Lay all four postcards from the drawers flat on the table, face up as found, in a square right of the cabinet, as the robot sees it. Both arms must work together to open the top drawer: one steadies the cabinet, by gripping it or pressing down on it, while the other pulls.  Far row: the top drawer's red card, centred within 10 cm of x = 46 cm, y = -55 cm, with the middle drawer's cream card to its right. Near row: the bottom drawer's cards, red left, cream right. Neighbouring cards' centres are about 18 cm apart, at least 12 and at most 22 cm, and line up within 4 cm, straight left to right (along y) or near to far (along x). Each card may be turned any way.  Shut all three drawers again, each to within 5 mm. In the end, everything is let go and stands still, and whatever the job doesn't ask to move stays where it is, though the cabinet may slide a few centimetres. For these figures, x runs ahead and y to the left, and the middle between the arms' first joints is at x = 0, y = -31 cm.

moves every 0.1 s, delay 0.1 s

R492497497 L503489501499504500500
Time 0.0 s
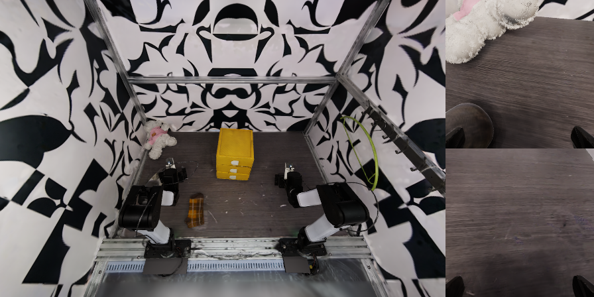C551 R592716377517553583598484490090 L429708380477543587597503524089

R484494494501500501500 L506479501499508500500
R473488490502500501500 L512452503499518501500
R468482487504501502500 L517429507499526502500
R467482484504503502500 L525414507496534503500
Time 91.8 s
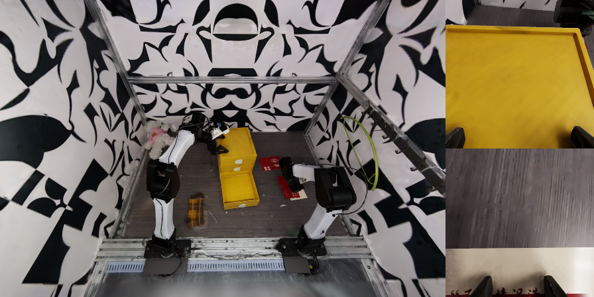C551 R609723362556582509516500401042 L504668394583555514517500401089

R498501499 L495516500497499505500
R498501499 L495517500497499505500
R498501499 L495517500497499505500
R498501499 L495516500497499505500
R498501499 L495517500497499505500
R498501499 L495516500497499505500
R498501499 L495517500497499505500
L495517500497499505500
R494500499 L495517500497499505500
R490500499 L495517500497499505500
R485500499 L495517500497499505500
R483500498 L495517500497499505500
R483500498 L495517500497499505500
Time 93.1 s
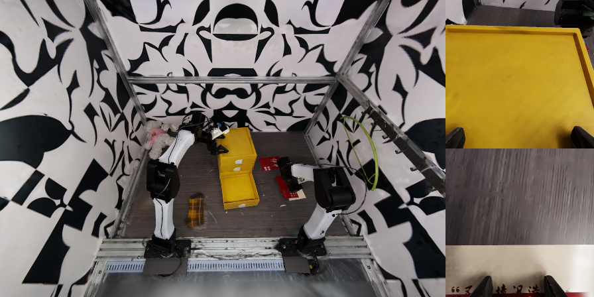C551 R606723361554583509518500402042 L504668394583555514517500401089

R485500498 L495516500497499505500
R487500499 L495517500497499505500
R488500500500502497500 L495517500497499505500
R488500500501502497500 L495517500497499505500
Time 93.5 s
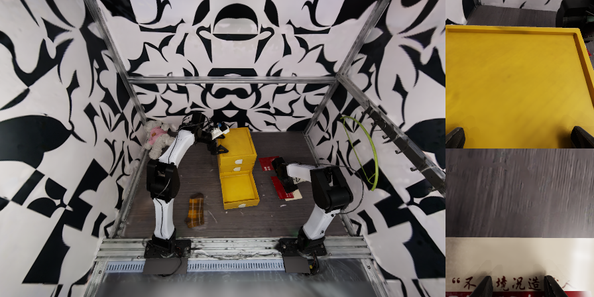C551 R599723361552585509519499402042 L504668394583555514517500401089

R488500501501502496500 L495517500497499505500
R488500501501501496500 L495517500497499505500
R489500501501501496500 L495517500497499505500
R488500501501501497500 L495517500497499505500
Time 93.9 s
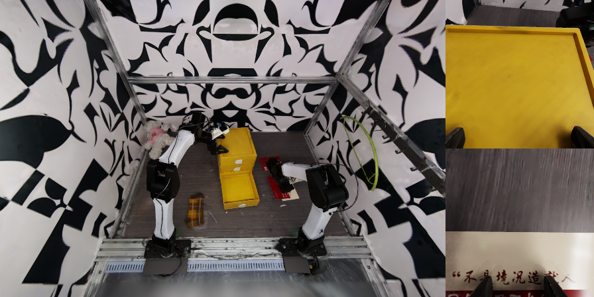C551 R594723360553585509518499402042 L504668394583555514517500401089

R488500501501501497500 L495517500497499505500
R493500502501501497500 L495516500497499505500
R499500503502501497500 L495516500497499505500
R504501503502501497500 L495516500497499505500
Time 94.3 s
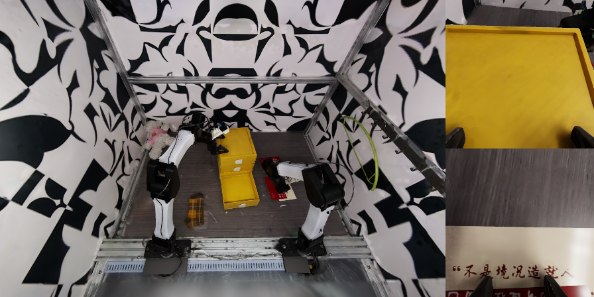C551 R589723360552585508518498402042 L504668394583555514517500401089

R505501504502501497500 L495516500497499505500
R505500504502500497500 L495517500497499505500
R505500504501500497500 L495517500497499505500
R505500504501500497500 L495517500497499505500
R504500504501500497500 L495517500497499505500
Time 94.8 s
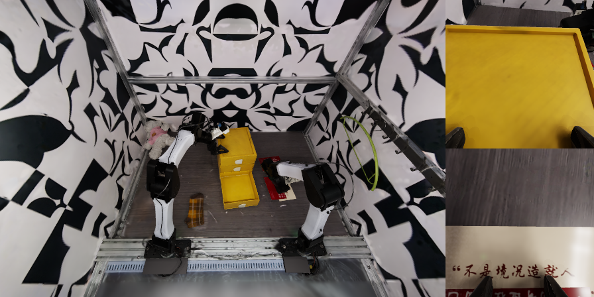C551 R589723360552585508517499401042 L504668394583555514517500401089

R504501503502500497500 L495517500497499505500
R504501503502500497500 L495517500497499505500
R504501503502500498500 L495517500497499505500
R504501503 L495516500497499505500
R504501503 L495516500497499505500
R506496503 L495517500497499505500
R507490503 L495517500497499505500
R508487503500495499500 L495517500497499505500
R508483503499491499500 L495517500497499505500
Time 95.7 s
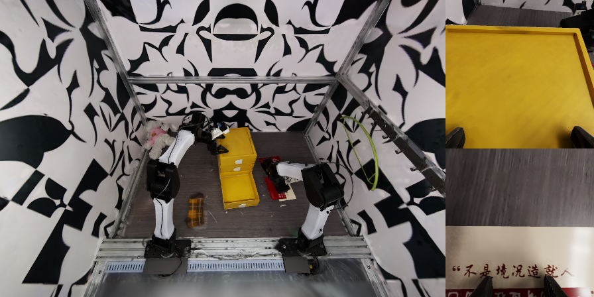C551 R589723360553585508517498402042 L504668394583555514517500401089

R508480503496477502500 L495517500497499505500
R509476504494465505500 L495517500497499505500
R508477505493455507500 L495517500497499505500
R506478511493448508500 L495517500497499505500
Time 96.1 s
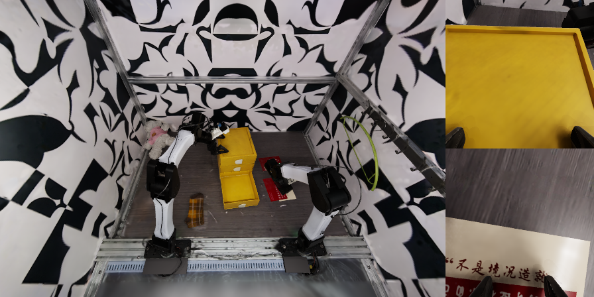C551 R590721358546588511537492408042 L504668394583555514517500401089

R503483513493444508488 L495516500497499505500
R501487513493442507488 L495517500497499505500
R500488513493440508485 L495517500497499505500
R499488512493439508492 L495517500497499505500
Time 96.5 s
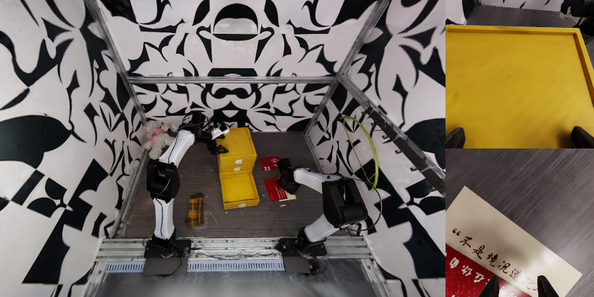C551 R592720357527595517577489438029 L504668394583555514517500401089

R499488512494440509488 L495517500497499505500
R498487511495441509492 L495517500497499505500
R498486511498450507492 L495516500497499505500
R499486511499458505500 L495517500497499505500
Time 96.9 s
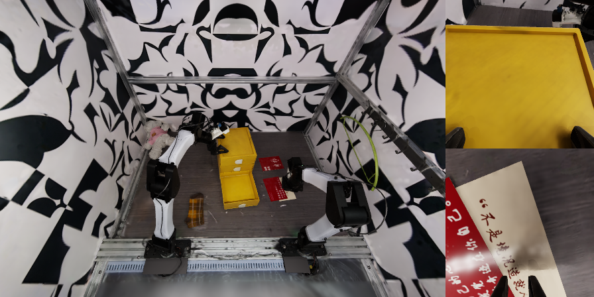C551 R592721357506599515599496487015 L504668394583555514517500401089

R499488508501472503500 L495517500497499505500
R501488508502483501500 L495516500497499505500
R503487508504491499500 L495517500497499505500
R505487509505495498500 L495517500497499505500
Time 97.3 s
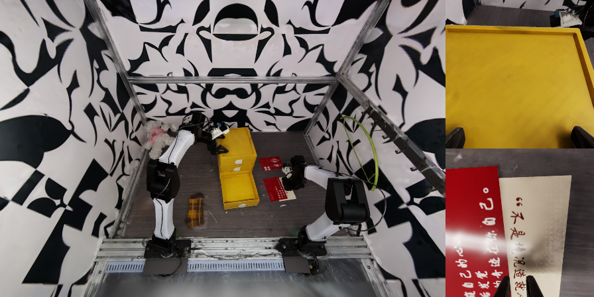C551 R591721357497599512599502514013 L504668394583555514517500401089

R506487510505498498500 L495517500497499505500
R506487511505499498500 L495517500497499505500
R506487510505500498500 L495517500497499505500
R504490507504500499500 L495517500497499505500
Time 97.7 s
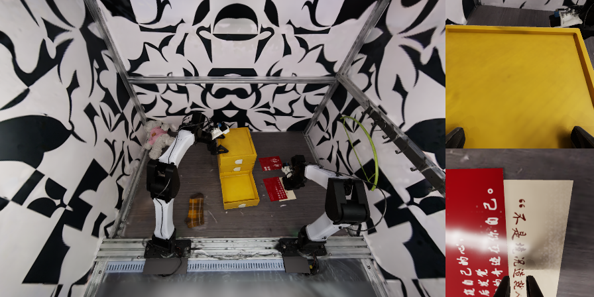C551 R591720358496599512599502517013 L504668394583555514517500401089

R503493504503500499500 L495516500497499505500
R502495502 L495517500497499505500
R502498501 L495517500497499505500
L495517500497499505500
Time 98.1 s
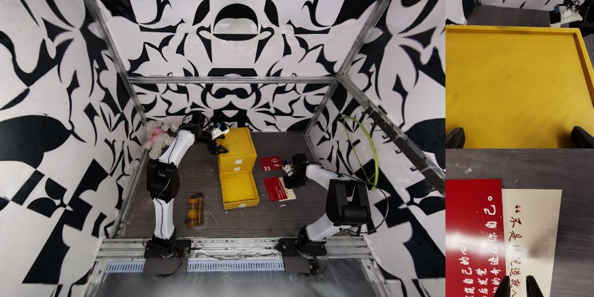C551 R592718359496599515598501518013 L504668394583555514517500401089

L495517500497499505500
L495517500497499505500
L495516500497499505500
R502508500 L495517500497499505500
R503515500 L495516500497499505500
R503518499 L495516500497499505500
R501522497 L495516500497499505500
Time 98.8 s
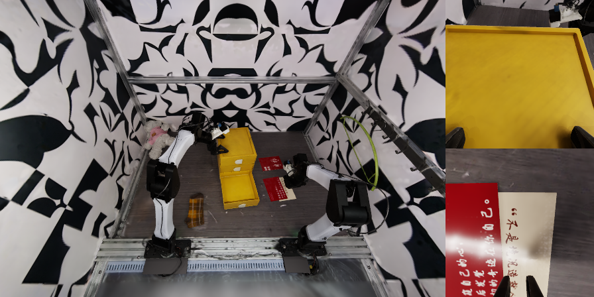C551 R592718360497599517599500517013 L504668394583555514517500401089

R500522496 L495517500497499505500
R500522496 L495516500497499505500
R500518496 L495516499497499505500
R500515495 L495516500497499505500
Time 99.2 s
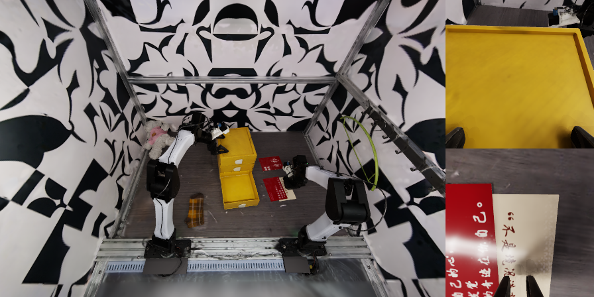C551 R593722361497598517599500517013 L504668394583555514517500401089

R499512495 L495517500497499505500
R499512494497500500500 L495517500497499505500
R499512493497500500500 L495516500497499505500
R499512493496500500500 L495516500497499505500
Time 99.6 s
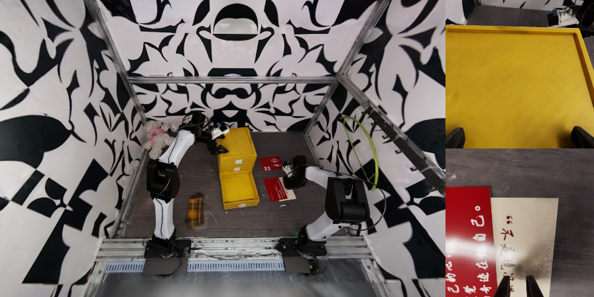C551 R593722361497598518598500517013 L504668394583555514517500401089

R499510493497500500500 L495517500497499505500
R499506497 L495516500497499505500
R499505497 L495516500497499505500
R499504497 L495516500497499505500
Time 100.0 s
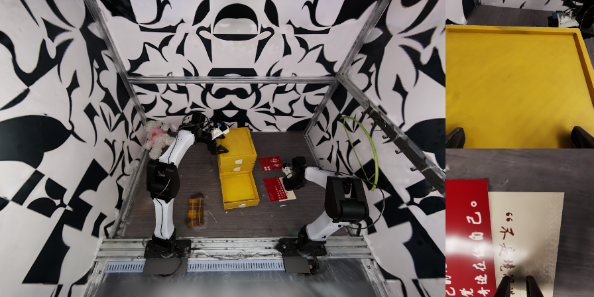C551 R593724360497599517598500517013 L504668394583555514517500401089

R500504497 L495516500497499505500
R500504497 L495516500497499505500
R500504497 L495516500497499505500
R499504497 L495517500497499505500
R499504497 L495517500497499505500
R500504497 L495517500497499505500
R500504497 L495517500497499505500
R500504497 L495517500497499505500
R503504497 L495516500497499505500
R506504497 L495517500497499505500
R510504498 L495517500497499505500
R515504498 L495517500497499505500
R519504498 L495517500497499505500
R521504497498500498500 L495516500497499505500
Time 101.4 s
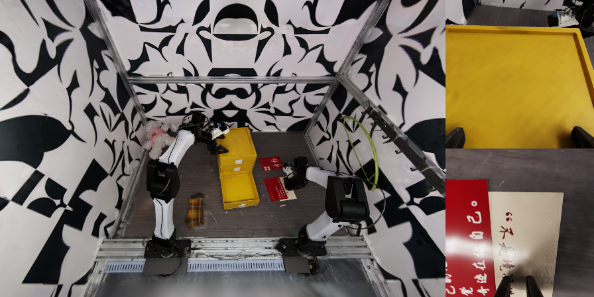C551 R594724360495598517598502518012 L504668394583555514517500401089

R521504496497500498500 L495517500497499505500
R522504496497500497500 L495516500497499505500
R522504496496500497500 L495517500497499505500
R522504495496500497500 L495517500497499505500
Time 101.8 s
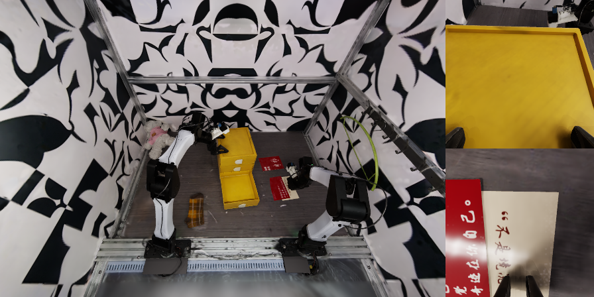C551 R599724361494598519598503517012 L504668394583555514517500401089

R523504494496500497500 L495517500497499505500
R523504494496500496500 L495517500497499505500
R523504493496500496500 L495516500497499505500
R522504494496500497500 L495516500497499505500
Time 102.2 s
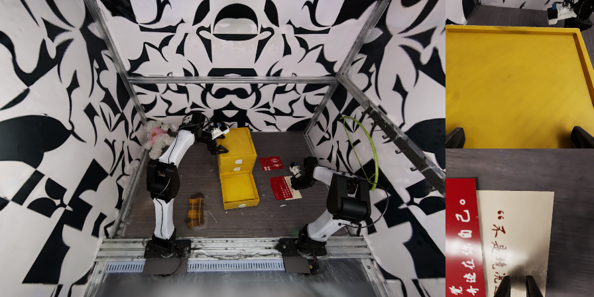C551 R603724362494598519598503517012 L504668394583555514517500401089

R523504493496500497500 L495516500497499505500
R523504493496500497500 L495517500497499505500
R522504493495500497500 L495516500497499505500
R522504493495500497500 L495517500497499505500
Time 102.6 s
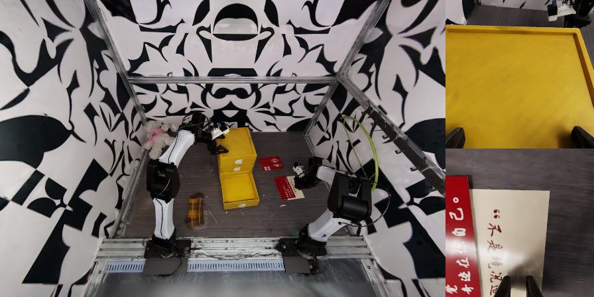C551 R609724362494598520598502517012 L504668394583555514517500401089

R517504493495500497500 L495517500497499505500
R512504492496500497500 L495517500497499505500
R508504493496500498500 L495517500497499505500
R507504493496501498500 L495517500497499505500
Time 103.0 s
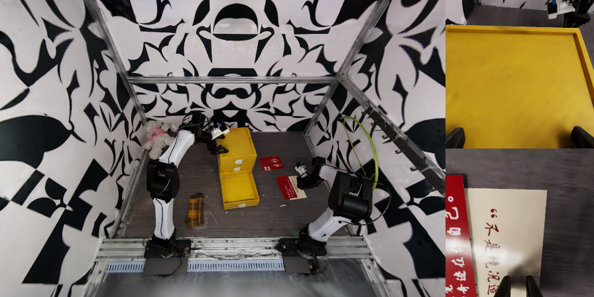C551 R612724362494598519598502518012 L504668394583555514517500401089

R507504492495501498500 L495516500497499505500
R507504492495501498500 L495517500497499505500
R507504493496501498500 L495517500497499505500
R507504494497501498500 L495517500497499505500
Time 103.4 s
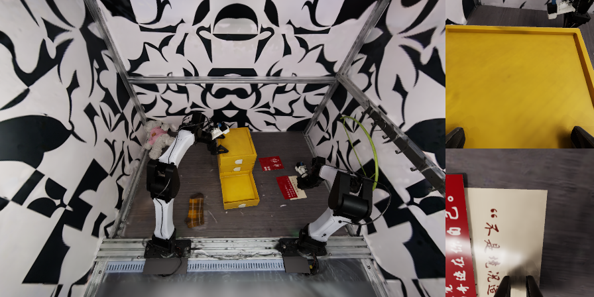C551 R612724362494598519598502518012 L504668394583555514517500401089

R507504494497501498500 L495516500497499505500
R507504494496501498500 L495517500497499505500
R506504494496501498500 L495517500497499505500
R506504494496501498500 L495516500497499505500
R506504494497501498500 L495517500497499505500
R506504494497501498500 L495517500497499505500
R506504494497501498500 L495517500497499505500
R506504493496502498500 L495517500497499505500
R505500494496502498500 L495517500497499505500
R503496495496502498500 L495516500497499505500
R501492497497501498500 L495517500497499505500
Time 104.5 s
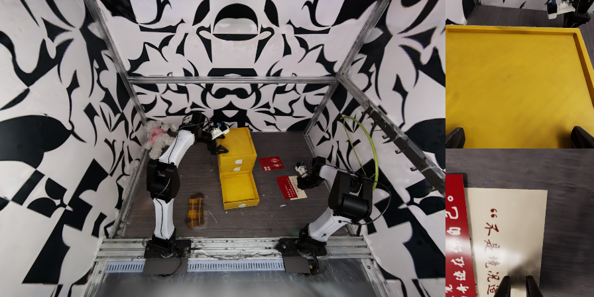C551 R612724362495598519598502518012 L504668394583555514517500401089

R498489499497501499500 L495516500497499505500
R488488502498501502515 L495517500497499505500
R480487506499501505515 L495517500497499505500
R474488509500500507522 L495517500497499505500
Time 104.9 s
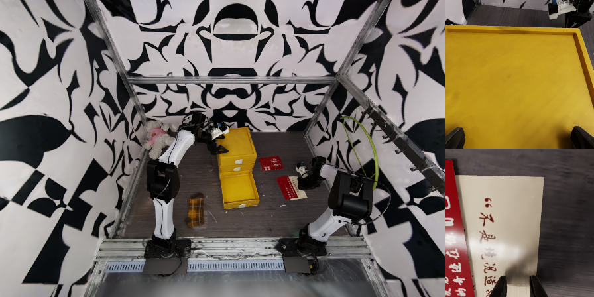C551 R613723360497599514598500517022 L504668394583555514517500401089

R470489511501500508514 L495516500497499505500
R471491510501501509517 L495517500497499505500
R472492510501501509510 L495517500497499505500
R478495509502501508506 L495517500497499505500
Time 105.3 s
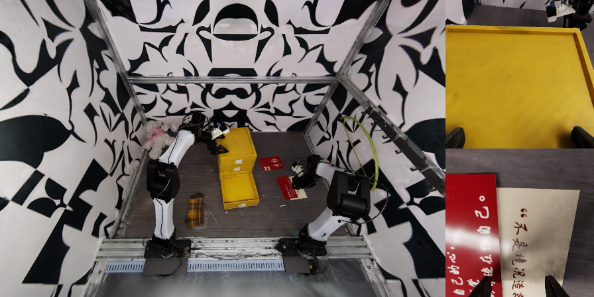C551 R606723361493599512598505518046 L504668394583555514517500401089

R482497508502501506500 L495517500497499505500
R486499508503501505500 L495517500497499505500
R487501507503501504500 L495517500497499505500
R488500506502501504500 L495517500497499505500
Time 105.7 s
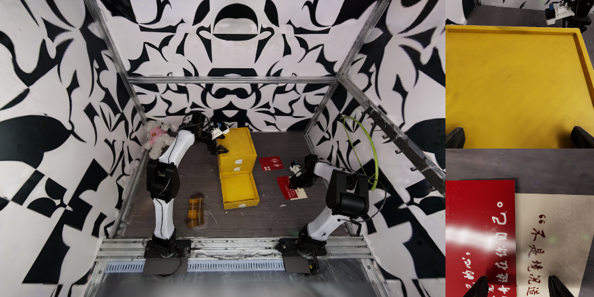C551 R604723361491599511598507517049 L504668394583555514517500401089

R489500505502500504500 L495516500497499505500
R489500504502500504500 L495517500497499505500
R489500504502499504500 L495517500497499505500
R489500504502499504500 L495516500497499505500
R489500504502499504500 L495517500497499505500
R489500504502499504500 L495516500497499505500
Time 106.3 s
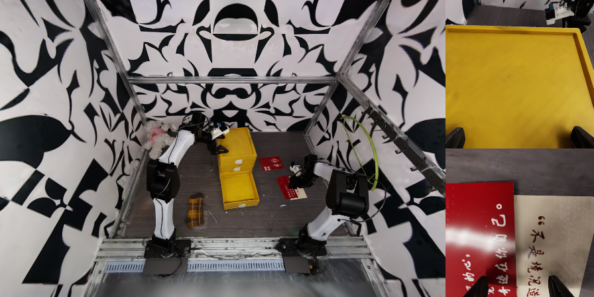C551 R603723362491599512598507517049 L504668394583555514517500401089

R490500503501499504500 L495517500497499505500
R491500502501500504500 L495517500497499505500
R493500500500500504500 L495517500497499505500
R495500499 L495517500497499505500
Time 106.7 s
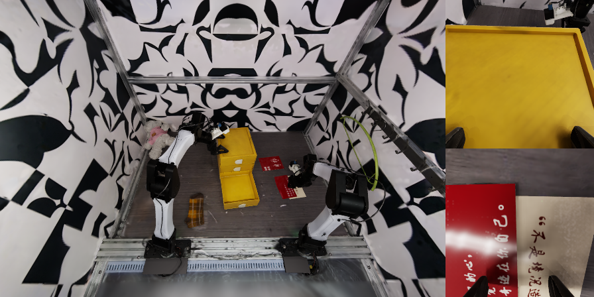C551 R602723363489598514598508517050 L504668394583555514517500401089

R497501498 L495517500497499505500
R498501497 L495517500497499505500
R500501496 L495516500497499505500
R500501496 L495517500497499505500
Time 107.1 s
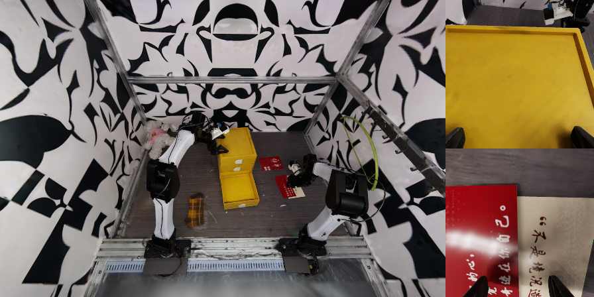C551 R601723364487598515598510517050 L504668394583555514517500401089

R500501497 L495516500497499505500
R501501498 L495517500497499505500
R501501498 L495517500497499505500
R501501498 L495517500497499505500
R501501498 L495517500497499505500
R501501498 L495517500497499505500
R501501498 L495517500497499505500
R501501498 L495517500497499505500
R501501498 L495517500497499505500
R501500498 L495517500497499505500
R501501498 L495517500497499505500
R497501499 L495517500497499505500
R493500500 L495517500497499505500
R489500501 L495517500497499505500
R487500501 L495517500497499505500
R486500501 L495517500497499505500
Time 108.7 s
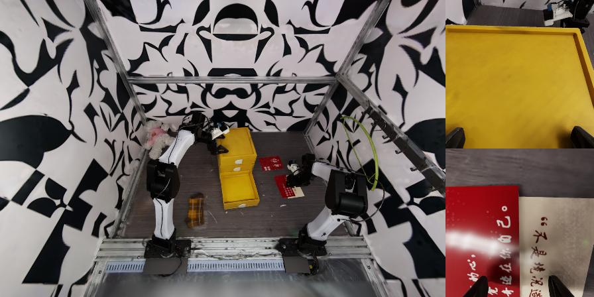C551 R599723364487598515598510517050 L504668394583555514517500401089

R487500500 L495517500497499505500
R487500499 L495516500497499505500
R487500498 L495516500497499505500
R486500497 L495517500497499505500
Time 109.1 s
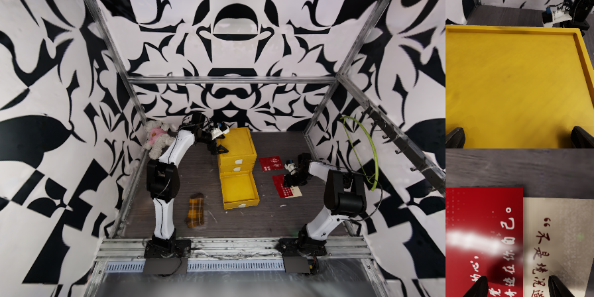C551 R596723365488598514598510517050 L504668394583555514517500401089

R486500496 L495516500497499505500
R486500495 L495517500497499505500
R486500495 L495517500497499505500
R486500494 L495517500497499505500
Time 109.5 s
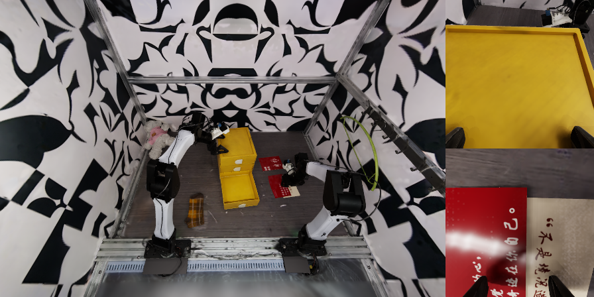C551 R592723365488598514598509517050 L504668394583555514517500401089

R486500493 L495517500497499505500
R489500493 L495517500497499505500
R493500494 L495516500497499505500
R496500494 L495517500497499505500
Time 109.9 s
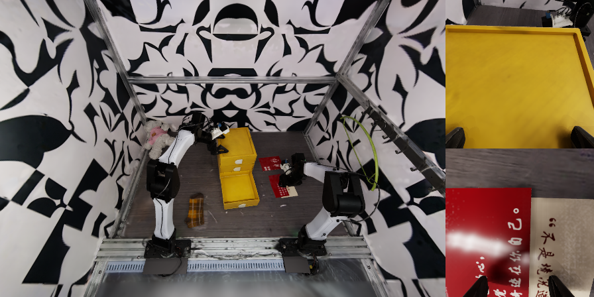C551 R589723365488598515598509518050 L504668394583555514517500401089

R497500494 L495517500497499505500
R497500494 L495517500497499505500
R497500494 L495517500497499505500
R497500494 L495517499497499505500
R497500494 L495517500497499505500
R497500494 L495517500497499505500
R497500494 L495517500497499505500
R497500494 L495517500497499505500
R497500494 L495517500497499505500
R497500494 L495517500497499505500
R498496496 L495517500497499505500
R499493497 L495516500497499505500
R503491499 L495516500497499505500
R506489500499501500500 L495516500497499505500
R512490502500503499488 L495517500497499505500
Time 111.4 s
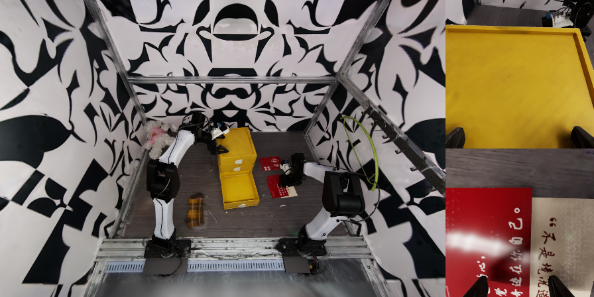C551 R588723364487598513598511517050 L504668394583555514517500401089

R518490505502504497488 L495517500497499505500
R522490509503505496477 L495517500497499505500
R524489511504505495483 L495516500497499505500
R522491513505504495479 L495517500497499505500
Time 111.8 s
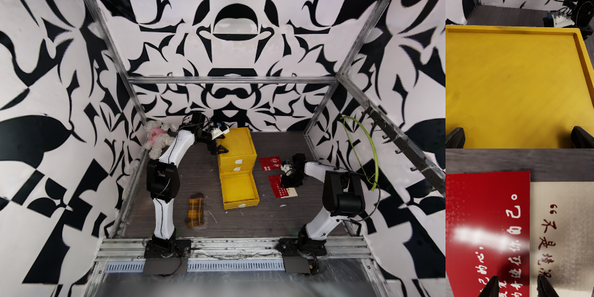C551 R589723362485598510598513514027 L504668394583555514517500401089

R520493513506503495487 L495517500497499505500
R516495514506502495493 L495517500497499505500
R514498514506501495500 L495517500497499505500
R514500513506501494500 L495517500497499505500
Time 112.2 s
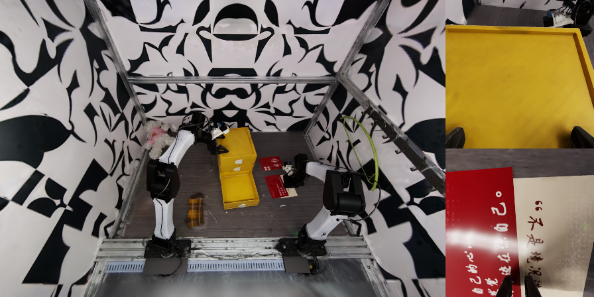C551 R591724362485598509598514512010 L504668394583555514517500401089

R513502512506501494500 L495516500497499505500
R513502512506501494500 L495517500497499505500
R513502512506501494500 L495517500497499505500
R514502512506501494500 L495517500497499505500
R514502512506501494500 L495517500497499505500
R514502512506501494500 L495516500497499505500
R513502512506501494500 L495517500497499505500
R513502512506501494500 L495517500497499505500
R513502512506501494500 L495517500497499505500
R514502512506501494500 L495516500497499505500
R514502512506501494500 L495517500497499505500
R514502512506501494500 L495517500497499505500
R513502512506501494500 L495516500497499505500
R513502512506501494500 L495517500497499505500
R510502509506501494500 L495517500497499505500
R507501505506501494500 L495516500497499505500
R506499503506501494500 L495517500497499505500
R505497502505502494500 L495516500497499505500
R506494502503501494500 L495517500497499505500
R506492502503501495500 L495517500497499505500
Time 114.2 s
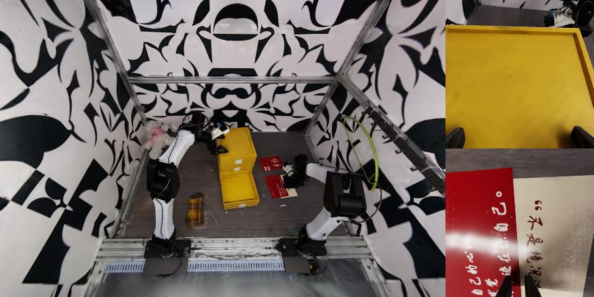C551 R591724362486598512598513512010 L504668394583555514517500401089

R509491505503501496500 L495517500497499505500
R512491508503501496500 L495517500497499505500
R515491510503501496500 L495517500497499505500
R518491512503501496500 L495516500497499505500
R516491512504500496500 L495517500497499505500
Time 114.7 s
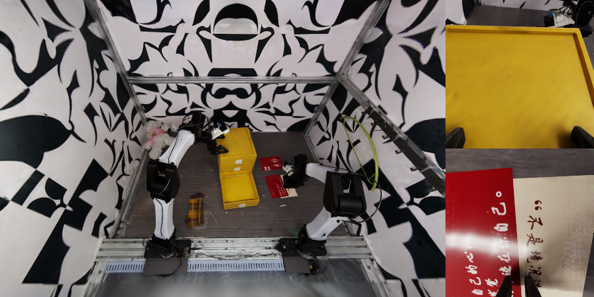C551 R591724362486598511598513512010 L504668394583555514517500401089

R516491512505500495500 L495517500497499505500
R516491512506500494500 L495517500497499505500
R516491512505501494500 L495517500497499505500
R516491512505501494500 L495517500497499505500
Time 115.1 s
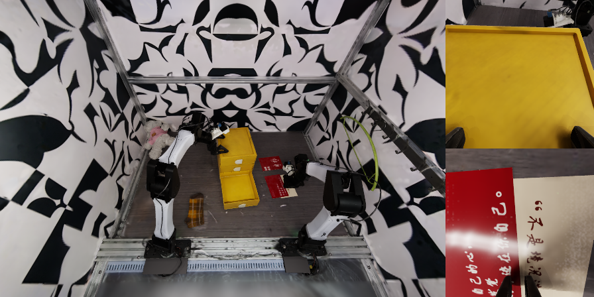C551 R591724362485598510598514512010 L504668394583555514517500401089

R516491512505501494500 L495517500497499505500
R514491512505501494500 L495516500497499505500
R509492510505500496500 L495517500497499505500
R505494507504500497500 L495516500497499505500
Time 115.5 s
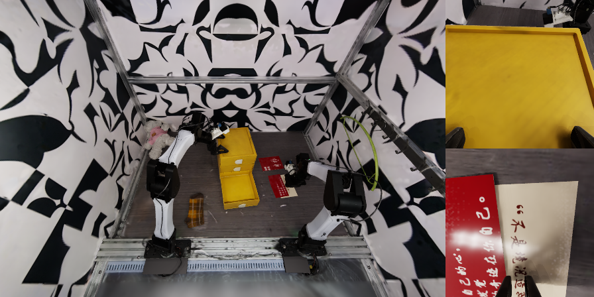C551 R594723363488599512599511511010 L504668394583555514517500401089

R502495504 L495517500497499505500
R501495503 L495517500497499505500
R500495503 L495517500497499505500
R499496502 L495517500497499505500
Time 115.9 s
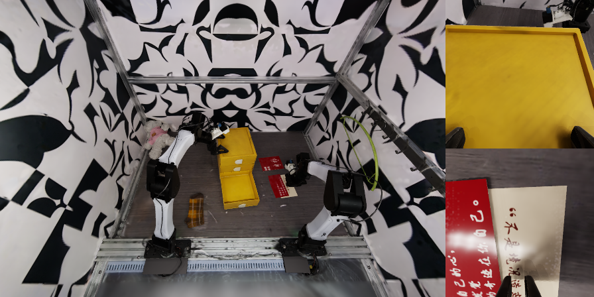C551 R595722364490599513599508511010 L504668394583555514517500401089

R499498501 L495517500497499505500
L495517500497499505500
L495517500497499505500
L495517500497499505500
L495516500497499505500
L495517500497499505500
L495517500497499505500
L495517500497499505500
L495517500497499505500
L495517500497499505500
R499503500 L495517500497499505500
R499505500 L495517500497499505500
R499507500 L495516500497499505500
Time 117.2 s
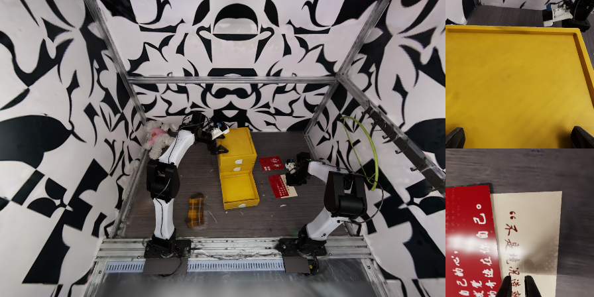C551 R595721365491598515599508512010 L504668394583555514517500401089

R499509499 L495517500497499505500
R499511498 L495517500497499505500
R499513498 L495517500497499505500
R499512497497500501500 L495517500497499505500
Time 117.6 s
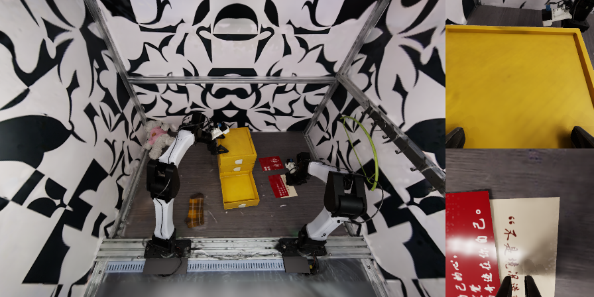C551 R595721366491598517599507512010 L504668394583555514517500401089

R499512496497500501500 L495517500497499505500
R498511495496500501500 L495517500497499505500
R498510495496500501500 L495517500497499505500
R498510495496500501500 L495517500497499505500
